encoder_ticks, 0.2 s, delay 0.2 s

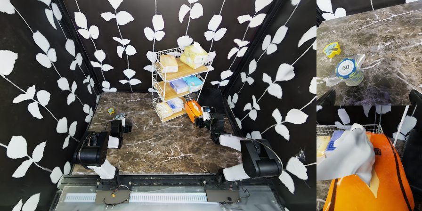R joints 6 84 29 32 -14 -6, 395 -234 125, 87 30 -38, 32 -95 0, 75. L joints -2 93 22 43 -6 9, 379 314 60, 87 8 -48, -1 -98 -18, 95. Camera -128 66 870, 64 -1 -77, 0 -100 1
2114,3008,2379,2414,1888,1981,75,2030,3105,2294,2535,1983,2156,95

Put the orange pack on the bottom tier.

2165,3162,2544,2412,1940,2002,34,2030,3105,2294,2535,1983,2156,95
